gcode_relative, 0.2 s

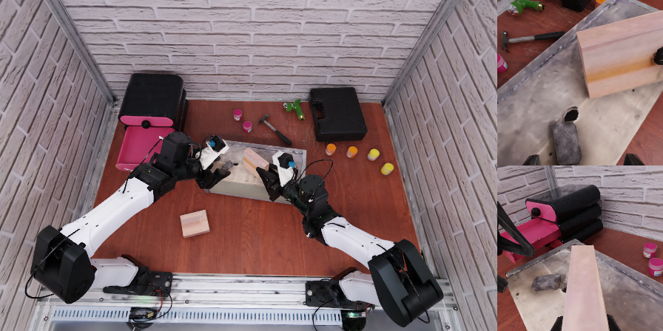R 317 -56 196, 66 74 -14, 72 -68 -15, 21. L 318 71 194, 46 -66 -60, -82 -57 0, 54. Camera -94 -28 961, 48 2 -88, 6 -100 1

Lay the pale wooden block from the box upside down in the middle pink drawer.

T1 G91 G1 X-7.5 Y4.1 Z3.5 A9.6 B10.5 C5.7 S5.7
T2 G91 G1 X-16.1 Y7.1 Z30.3 A1.9 B1.0 C-11.5 S68.9
